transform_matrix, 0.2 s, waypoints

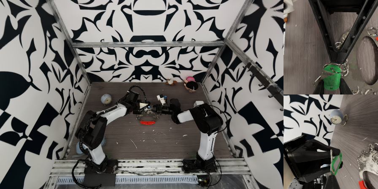R 359 -8 127, 22 97 -13, 27 -19 -94, 1. L 373 43 117, 42 -53 -74, -86 1 -50, 20. Camera -116 62 885, 62 -1 -78, -1 -100 1
right matrix: 0.937 0.267 0.224 0.359 -0.177 -0.189 0.966 -0.008 0.300 -0.945 -0.130 0.127; gripper: 0.001
left matrix: -0.278 -0.863 0.421 0.373 -0.848 0.014 -0.531 0.043 0.452 -0.504 -0.736 0.117; gripper: 0.020

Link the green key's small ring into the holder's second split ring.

right matrix: 0.937 0.267 0.227 0.359 -0.179 -0.191 0.965 -0.008 0.300 -0.945 -0.131 0.127; gripper: 0.000
left matrix: -0.273 -0.868 0.416 0.371 -0.841 0.006 -0.540 0.041 0.467 -0.497 -0.732 0.118; gripper: 0.009
